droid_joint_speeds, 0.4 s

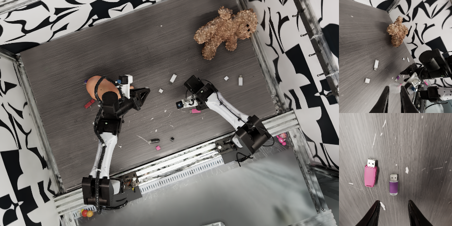R joints 22 92 59 -56 0 -64, 246 -203 53, 1 0 -100, 100 -5 1, 42. L joints -24 93 62 2 43 -28, 352 15 204, 27 -88 -39, -51 -47 72, 16. Camera 172 -28 1389, 5 -1 -100, -34 -94 0

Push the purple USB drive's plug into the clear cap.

[0.00, 0.00, 0.00, 0.00, 0.00, 0.00, 0.54, 0.25, -0.37, -0.57, 0.65, 0.33, 0.63, 0.89]
